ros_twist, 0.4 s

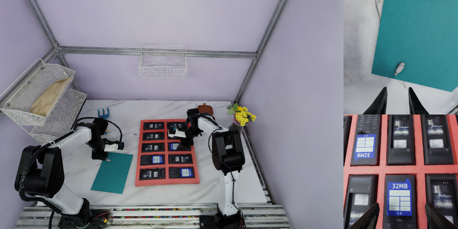R 378 -101 59, -10 57 -82, 99 9 -5, 67. L 279 291 59, -1 2 -100, -96 -26 0, 31. Camera -98 -54 862, 65 0 -76, 3 -100 3

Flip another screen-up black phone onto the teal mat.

right_twist: {linear: {x: -0.004, y: 0.004, z: 0.000}, angular: {x: -0.01, y: 0.01, z: 0.00}}
right_gripper: {position: 0.067}
left_twist: {linear: {x: 0.000, y: 0.000, z: 0.000}, angular: {x: 0.00, y: 0.00, z: -1.21}}
left_gripper: {position: 0.032}
